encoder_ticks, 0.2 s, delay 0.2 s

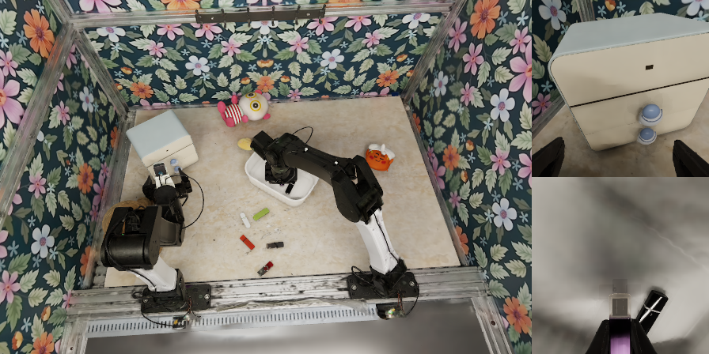R joints 41 127 104 -61 10 46, 363 -34 42, 16 -8 -98, -10 -99 7, 16. L joints -1 93 14 65 -18 -1, 371 351 101, 93 29 -23, 28 -96 -8, 92. Camera -151 41 994, 49 -2 -87, -6 -100 -1
2515,3495,3237,1352,2164,2573,16,2042,3107,2212,2792,1843,2038,92

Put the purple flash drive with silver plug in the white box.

2509,3512,3240,1382,2128,2535,0,2042,3107,2212,2792,1843,2038,92
